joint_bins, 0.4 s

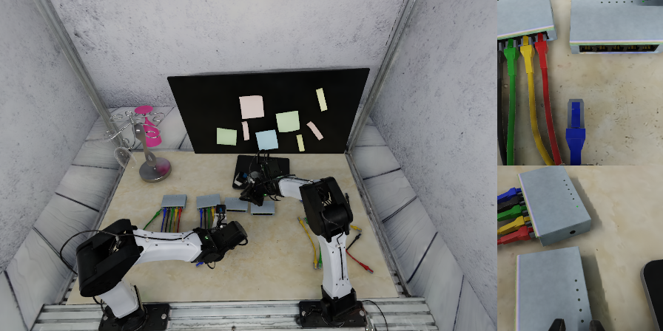R joints 21 122 77 -11 -41 -43, 421 -28 56, 17 76 -63, 97 -23 -1, 14. L joints -61 97 48 -16 -37 -49, 265 49 59, 71 -1 -71, -4 -100 -3, 5. Camera -146 -47 877, 67 -1 -74, -1 -100 -1

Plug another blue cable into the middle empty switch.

128 128 128 128 128 128 41 138 146 130 151 133 138 0
